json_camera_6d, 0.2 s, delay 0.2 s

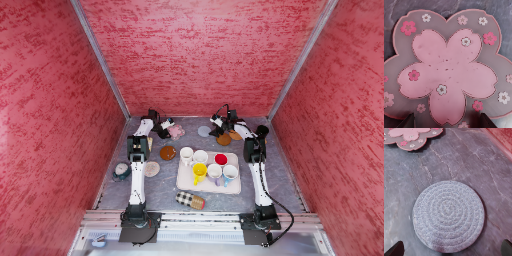R 150 7 1142, -76 16 63, 37 -70 61, 95. L -181 41 1148, 50 35 80, 49 65 -59, 66. Camera 928, 0 -64 -76
{"right": {"position": [0.150, 0.007, 1.142], "rotation": [-0.542, -0.696, -0.470, 0.365, -0.699, 0.614], "gripper": 0.095}, "left": {"position": [-0.181, 0.041, 1.148], "rotation": [0.719, -0.678, -0.152, 0.486, 0.648, -0.587], "gripper": 0.066}}

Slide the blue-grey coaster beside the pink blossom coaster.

{"right": {"position": [0.150, 0.007, 1.142], "rotation": [-0.541, -0.697, -0.471, 0.365, -0.699, 0.615], "gripper": 0.095}, "left": {"position": [-0.205, 0.022, 1.122], "rotation": [0.719, -0.673, -0.173, 0.479, 0.660, -0.579], "gripper": 0.063}}
